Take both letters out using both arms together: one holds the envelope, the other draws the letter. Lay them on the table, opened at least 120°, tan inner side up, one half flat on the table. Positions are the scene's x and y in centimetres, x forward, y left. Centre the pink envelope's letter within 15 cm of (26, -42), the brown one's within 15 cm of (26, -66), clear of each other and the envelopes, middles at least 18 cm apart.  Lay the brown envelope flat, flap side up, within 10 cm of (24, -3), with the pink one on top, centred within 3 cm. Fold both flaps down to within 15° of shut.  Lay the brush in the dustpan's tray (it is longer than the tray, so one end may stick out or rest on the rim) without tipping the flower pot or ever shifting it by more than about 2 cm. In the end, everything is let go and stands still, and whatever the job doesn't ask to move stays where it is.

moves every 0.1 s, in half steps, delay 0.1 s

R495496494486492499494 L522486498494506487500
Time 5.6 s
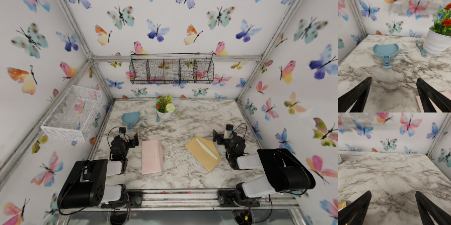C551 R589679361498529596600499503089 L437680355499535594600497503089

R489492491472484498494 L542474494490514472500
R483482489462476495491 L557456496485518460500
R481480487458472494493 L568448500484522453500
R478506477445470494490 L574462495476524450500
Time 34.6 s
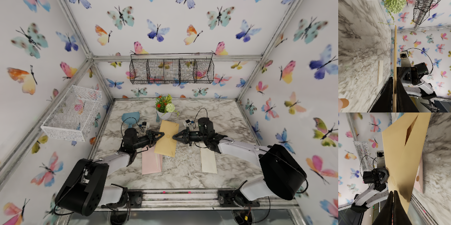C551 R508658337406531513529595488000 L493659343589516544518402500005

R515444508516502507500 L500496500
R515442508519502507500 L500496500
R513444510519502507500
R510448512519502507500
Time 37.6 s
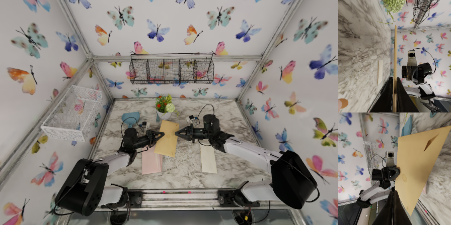C551 R511649338405527516526596495002 L493658343589515544517402500005

R488510486498492470511 L422520503498482504496
R488516479499492464515 L417536494494484505496
R491532476497492459515 L420548486492486506496
R495542475492492457509 L423548483492488506496
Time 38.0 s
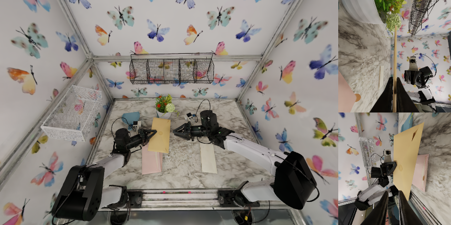C551 R508645337407535513535594499023 L480657346583514555517402499005

R496548477494492455516 L423546483492488506496
R499548474493492454515 L423544483492488506496
R499546474494492455508 L426544484493488504496
R499550474495492454513 L429546481493490504496
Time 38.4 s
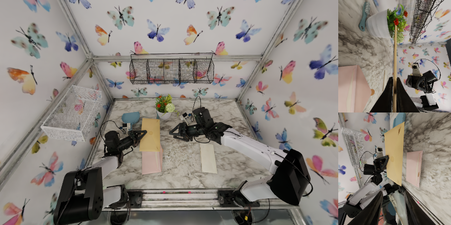C551 R505647334414550508550587500042 L465660347575516564519402501005

R499558477495492454513 L429548481491490502496
R499562477495492454507 L432550484490490503496
R499570480495492454500 L430552485488490502496
R500576482495490454500 L432548487490490501496
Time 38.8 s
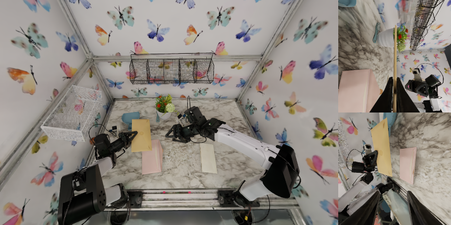C551 R501652332425566503566575503054 L449664347567517572521402504005

R500576482497490456500 L430542491493490501496
R500584484498490454500 L430536494493490501496
R498584486498492457500 L432532494496490501496
R500580487499492459500 L441530495494492500496
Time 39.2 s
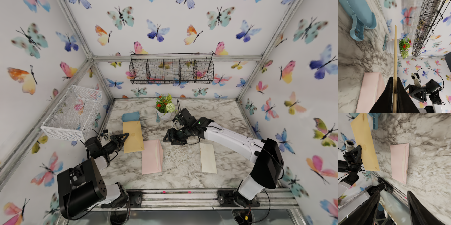C551 R499661330436577499576564506054 L437667348559519578522403507005

R505566491500494466500 L461530491493496498496
R508558491500494469500 L487526490493500498496
R508550491501494473500 L504522489495504497496
R505548491499494474500 L509520489493506495496
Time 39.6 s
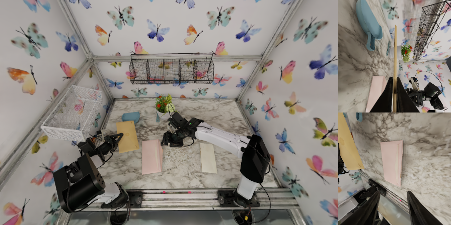C551 R496670330447585497584553509054 L429669348555520581524403508005

R507546489498494476500 L509518489493504495496
R509542489498496478500 L508518491492504494496
R511538491499496480500 L509518492495504494496
R512534490499496480500 L508516494495502494496
